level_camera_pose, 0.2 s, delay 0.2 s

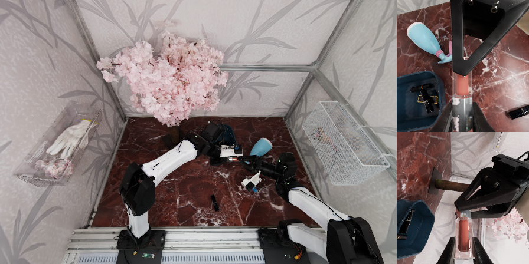R 196 678 389, -87 13 47, -20 -97 -11, 22. L 139 686 398, 66 74 9, -7 18 -98, 21. Camera 889, 1 78 63, 100 -1 0
R549669347413513547480403489022 L535671349566574509493518402021

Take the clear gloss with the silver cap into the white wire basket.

R549670347413513547480403490000 L535671349567574508492517402049
